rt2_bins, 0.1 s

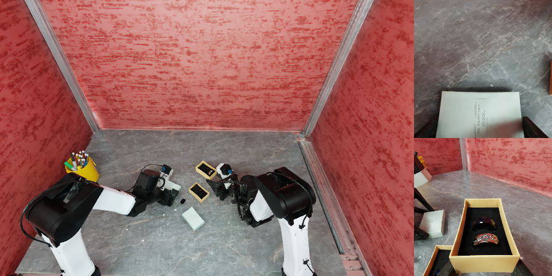R 387 -65 81, 64 75 -14, 76 -65 0, 45. L 369 124 17, 65 -32 -69, -44 -90 1, 79. Camera -117 -52 815, 71 1 -71, 2 -100 0

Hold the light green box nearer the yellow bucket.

0 128 128 128 128 128 128 143 128 128 127 129 128 129 47
